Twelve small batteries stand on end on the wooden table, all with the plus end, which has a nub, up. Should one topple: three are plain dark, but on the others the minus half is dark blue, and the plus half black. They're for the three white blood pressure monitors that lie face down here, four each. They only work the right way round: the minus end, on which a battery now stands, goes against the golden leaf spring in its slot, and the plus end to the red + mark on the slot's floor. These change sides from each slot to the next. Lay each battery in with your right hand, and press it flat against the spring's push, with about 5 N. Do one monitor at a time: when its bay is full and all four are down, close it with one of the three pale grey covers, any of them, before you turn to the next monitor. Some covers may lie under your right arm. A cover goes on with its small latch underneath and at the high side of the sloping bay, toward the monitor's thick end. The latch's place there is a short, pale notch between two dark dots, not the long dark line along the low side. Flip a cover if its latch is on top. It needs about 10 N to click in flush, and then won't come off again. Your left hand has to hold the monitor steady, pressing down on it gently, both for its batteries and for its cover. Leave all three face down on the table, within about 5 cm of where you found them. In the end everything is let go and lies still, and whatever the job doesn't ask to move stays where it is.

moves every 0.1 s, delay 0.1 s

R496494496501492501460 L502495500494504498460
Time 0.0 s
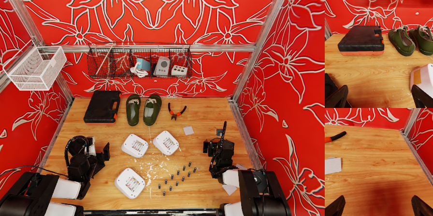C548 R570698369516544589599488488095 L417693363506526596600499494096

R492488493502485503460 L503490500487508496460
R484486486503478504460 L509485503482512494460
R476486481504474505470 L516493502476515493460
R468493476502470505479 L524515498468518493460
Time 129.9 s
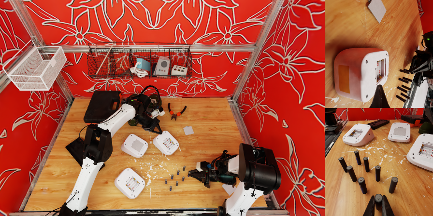C548 R530710330407530520521500598009 L497697380568570479553433447000

R500481500 L500508502
R499475500504497493491 L500513502
R500473502508495486491 L500518502
R499474504509493480491 L500520502
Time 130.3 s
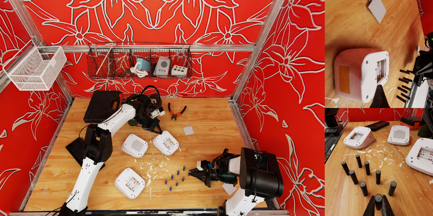C548 R530707329407530520521499598009 L497697380568570479552433447000

R497477504507492477491 L500519502
R495481507506493476491 L498522501499499503500
R494484511506494475491 L495527500498499505500
R492490515507495475491 L492531499497499507500
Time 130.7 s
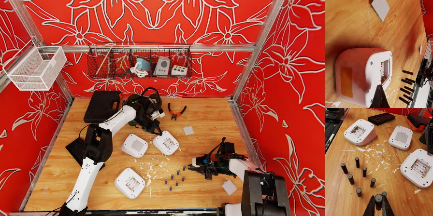C548 R528696332413547517509481598009 L497701380568570478553433448000

R492492521508495474491 L490535499496499509500
R492496525510496474491 L491533499496499509500
R493496529512496474491 L492531498496499508500
R493500530513496474491 L494527499497499506500
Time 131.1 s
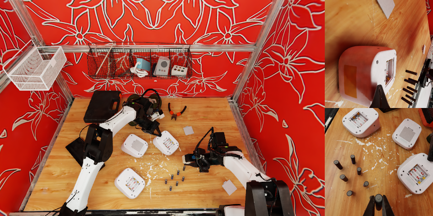C548 R523694336425564514494473596009 L496703380566572478555434448000

R493501532514496474491 L494525499497499506500
R493502533515496474491 L494526499497499506500
R494501534516496474491 L494526499497499506500
R494501535516496474491 L494525499497499506500
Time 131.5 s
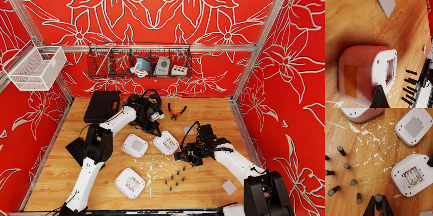C548 R518695343441579515479467592009 L496703380566572478555434448000

R493500536517495474491 L494524498497499505500
R493500536517494475491 L494523498497499505500
R493500535518494475491 L494523498497499506500
R493501535518493475491 L493523499498499506500
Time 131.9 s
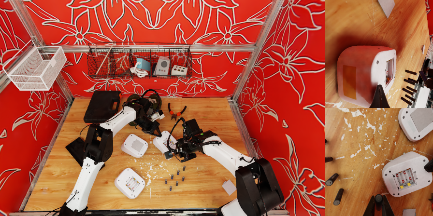C548 R514697351459589520465464587009 L496703380566571478554433449000

R493501535518493474491 L493523499498499506500
R493502535519492474491 L493523499498499506500
R493502534519492475491 L493523499498499506500
R497498527515494482491 L493523499498499506500
